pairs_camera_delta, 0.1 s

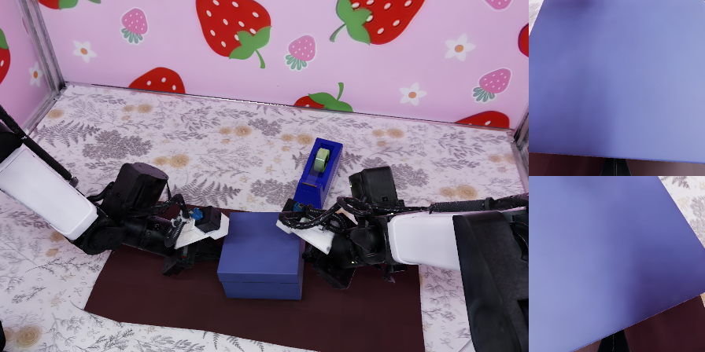R 76 135 802, -52 26 82, 43 -74 51, 0. L -75 136 825, 84 34 41, -5 82 -57, 0. Camera 714, 1 -72 -70

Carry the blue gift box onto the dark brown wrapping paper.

R: position x=+12 y=+12 z=+4 rotation rx=-2.0 ry=+1.2 rz=-0.4 | L: position x=-9 y=-5 z=+7 rotation rx=+1.5 ry=+0.2 rz=-1.0
